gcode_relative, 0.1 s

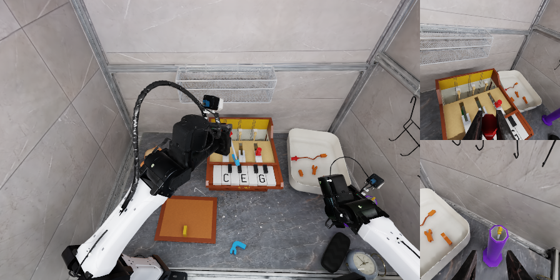R 260 -380 229, 48 -79 -38, -84 -54 6, 35. L 322 89 471, 85 -46 -25, -43 -88 19, 17. Camera -102 92 877, 67 7 -73, 8 -100 -2

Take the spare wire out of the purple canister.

T1 G91 G1 X0.0 Y1.5 Z-0.3 A-0.1 B0.0 C0.3 S36.4
T2 G91 G1 X0.4 Y-0.6 Z-0.2 A1.9 B-1.1 C-1.8 S0.0
